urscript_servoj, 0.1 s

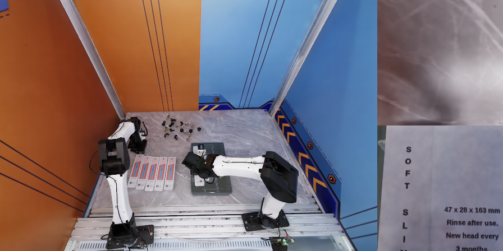R joints 56 99 63 -33 29 54, 273 -48 76, 57 -3 -82, -7 -100 -1, 73. L joints 0 133 108 -69 1 8, 429 305 28, -7 0 -100, -14 -99 1, 27. Camera -123 35 847, 67 -4 -74, -10 -99 -3
servoj([0.9761, 1.7236, 1.0924, -0.5834, 0.5098, 0.9502]) # right
rq_move(61) # right
servoj([-0.0061, 2.3202, 1.8915, -1.2013, 0.0112, 0.1472]) # left
rq_move(182) # left

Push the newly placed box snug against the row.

servoj([0.9746, 1.7173, 1.0854, -0.5843, 0.4982, 0.9579]) # right
rq_move(95) # right
servoj([0.0038, 2.2850, 1.8448, -1.1862, 0.0126, 0.1614]) # left
rq_move(185) # left
